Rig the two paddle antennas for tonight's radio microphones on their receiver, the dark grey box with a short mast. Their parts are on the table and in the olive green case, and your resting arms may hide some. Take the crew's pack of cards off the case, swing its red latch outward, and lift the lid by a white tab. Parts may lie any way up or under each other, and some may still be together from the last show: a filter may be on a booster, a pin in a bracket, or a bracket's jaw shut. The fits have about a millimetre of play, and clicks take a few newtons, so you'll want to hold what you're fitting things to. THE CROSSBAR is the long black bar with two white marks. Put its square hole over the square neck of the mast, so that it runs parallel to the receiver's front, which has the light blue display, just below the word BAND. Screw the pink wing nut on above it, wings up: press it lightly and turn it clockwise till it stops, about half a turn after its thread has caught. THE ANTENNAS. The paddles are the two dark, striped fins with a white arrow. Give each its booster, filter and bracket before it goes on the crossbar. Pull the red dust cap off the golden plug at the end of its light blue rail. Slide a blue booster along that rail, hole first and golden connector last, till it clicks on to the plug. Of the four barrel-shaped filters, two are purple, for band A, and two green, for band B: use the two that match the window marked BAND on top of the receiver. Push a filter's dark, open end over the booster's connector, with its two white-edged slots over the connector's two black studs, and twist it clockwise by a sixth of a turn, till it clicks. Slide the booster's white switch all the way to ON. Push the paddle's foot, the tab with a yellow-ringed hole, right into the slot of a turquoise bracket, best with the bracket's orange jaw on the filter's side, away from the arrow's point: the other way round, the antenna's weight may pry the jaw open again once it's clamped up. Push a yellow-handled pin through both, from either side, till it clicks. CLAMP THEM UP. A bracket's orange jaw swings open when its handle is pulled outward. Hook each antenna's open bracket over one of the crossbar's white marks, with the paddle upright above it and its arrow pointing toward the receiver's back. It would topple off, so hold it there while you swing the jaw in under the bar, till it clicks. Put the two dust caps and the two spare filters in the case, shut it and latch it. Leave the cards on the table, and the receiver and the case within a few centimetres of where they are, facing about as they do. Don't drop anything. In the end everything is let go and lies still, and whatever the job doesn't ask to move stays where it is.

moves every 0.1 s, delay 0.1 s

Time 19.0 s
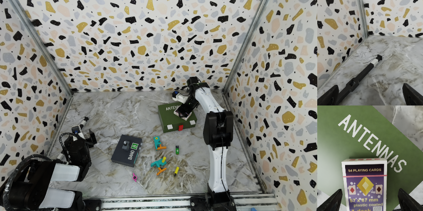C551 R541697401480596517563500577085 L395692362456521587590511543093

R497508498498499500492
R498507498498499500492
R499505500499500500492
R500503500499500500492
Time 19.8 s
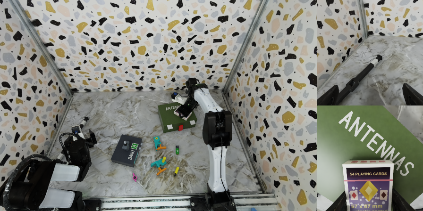C551 R540699400480597515563501578062 L395692362456521587590511543093

R500499501500500500492
R500499501500500500495
R500499501500500500495
R500499501500500500506
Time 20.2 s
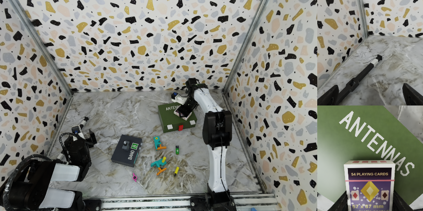C551 R540699400480597515563501578060 L395692362456521587590511543093

hold
hold
hold
hold
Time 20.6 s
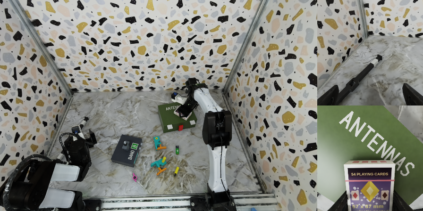C551 R540699400480597514563501578060 L395692362456521587590511543093

R500487501
R500476501
R503462498499504497500
R505452492496509495500
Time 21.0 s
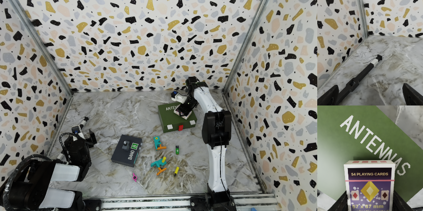C551 R540696401480597515563501578060 L395692362456521587590511543093

R511464484492515492500
R515481477489520490500
R525500476486524492500
R532506482488527495500
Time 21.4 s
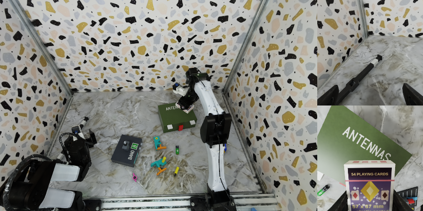C551 R542684400487598515572499569060 L395692362456521587590511543093

R538505492492529499500
R543502498496530501500
R547502500498531503500
R546504500498530504500
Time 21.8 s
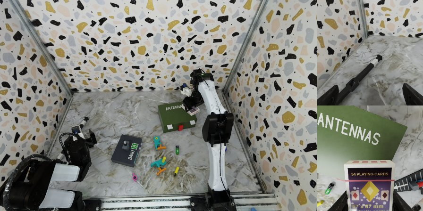C551 R551686398492599510588503547060 L395692362456521587590511543093

R543505500499529506500
R540501503502528508500
R539502503503527509500
R539500503504527509500
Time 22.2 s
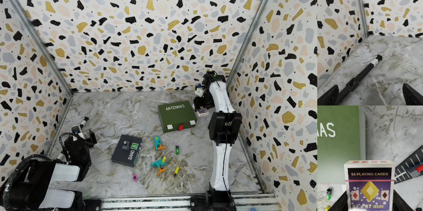C551 R566690398490599508598508519060 L395692362456521587590511543093

R538498504505527509500
R538496505506527509500
R537499507506527508500
R537504510506528506500
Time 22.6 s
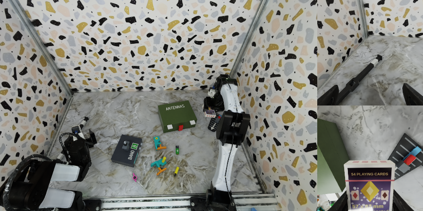C551 R580694399487598512599514492060 L395692362456521587590511543093

R523513518505522502500
R509523526503515497500
R501530530502511494500
R492531533502506491500
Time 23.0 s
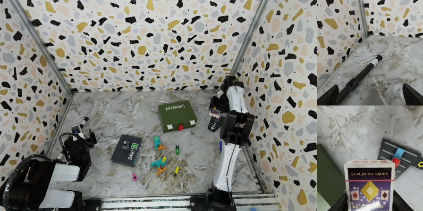C551 R588699403489598517594516471060 L395692362456521587590511543093

R488525534503504489500
R488519534505503487500
R495508526505503489500
R498508520504503490500
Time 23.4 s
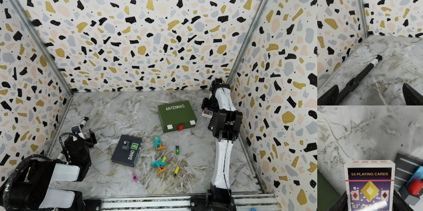C551 R581711412497599515595508469060 L395692362456521587590511543093

R500507519505503491500
R500507518505502491500
R502506515504502493500
R502504514504501495500
